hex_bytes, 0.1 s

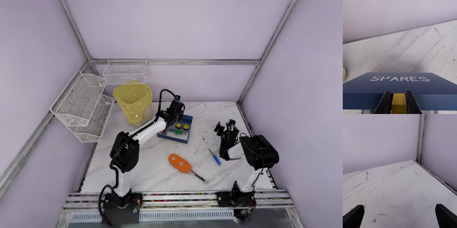R 387 788 557, 31 15 94, 95 4 -32, 93. L 43 701 594, 19 63 75, 97 1 -25, 16. Camera 901, 1 77 64, 100 -2 0

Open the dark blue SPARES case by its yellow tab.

80080080080080080000084780985F7EF813803DC6
